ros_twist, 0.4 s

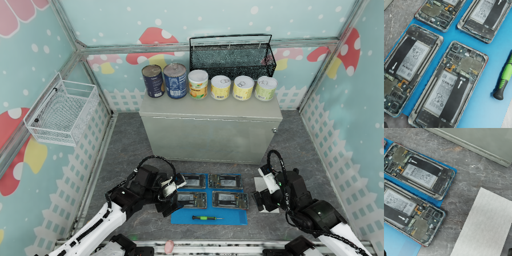R 206 -207 165, 59 27 -76, 42 -91 0, 92. L 198 126 129, 30 -59 -75, -90 -44 -1, 92. Camera -91 35 908, 62 3 -78, 2 -100 -3

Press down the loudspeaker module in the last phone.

right_twist: {linear: {x: 0.000, y: 0.000, z: 0.000}, angular: {x: 0.00, y: 0.00, z: 0.00}}
right_gripper: {position: 0.093}
left_twist: {linear: {x: -0.003, y: 0.032, z: 0.011}, angular: {x: -0.16, y: -0.02, z: 0.09}}
left_gripper: {position: 0.094}
